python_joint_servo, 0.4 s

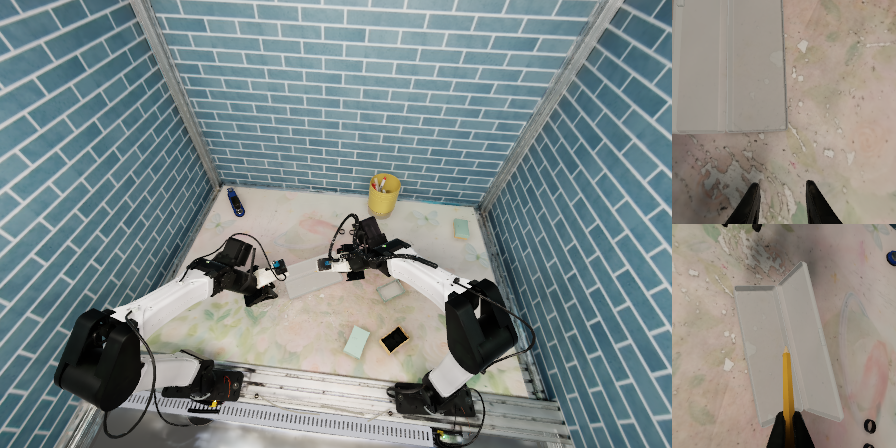R joints 31 94 66 -26 -27 -72, 309 -23 133, 19 66 -73, 88 22 42, 5. L joints -17 74 42 -34 25 43, 243 156 84, 22 -51 -83, -91 -41 1, 30. Camera -122 -42 861, 64 2 -77, 5 -100 2
right.servo_j([0.541, 1.646, 1.148, -0.462, -0.476, -1.252])
right.gripper.move(0.005)
left.servo_j([-0.295, 1.294, 0.727, -0.590, 0.436, 0.752])
left.gripper.move(0.030)

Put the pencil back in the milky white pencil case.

right.servo_j([0.589, 1.718, 1.188, -0.501, -0.463, -1.299])
right.gripper.move(0.000)
left.servo_j([-0.293, 1.294, 0.723, -0.604, 0.437, 0.753])
